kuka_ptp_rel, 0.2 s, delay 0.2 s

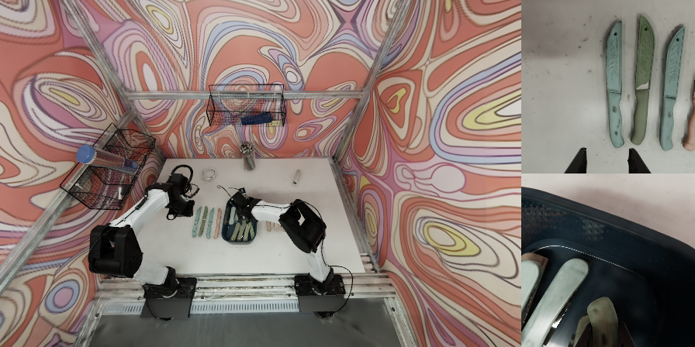R joints 49 114 71 -21 17 27, 335 4 41, 50 13 -86, 29 -96 2, 18. L joints -6 88 64 -59 -1 -5, 287 274 109, 13 0 -99, -1 -100 0, 30. Camera -120 -68 896, 64 0 -77, -1 -100 -1

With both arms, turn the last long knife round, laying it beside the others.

R: PTP_REL {A1 0.63, A2 -4.12, A3 -6.33, A4 8.51, A5 -0.30, A6 -2.36}
R: GRIP(0.0)
L: GRIP(29.7)
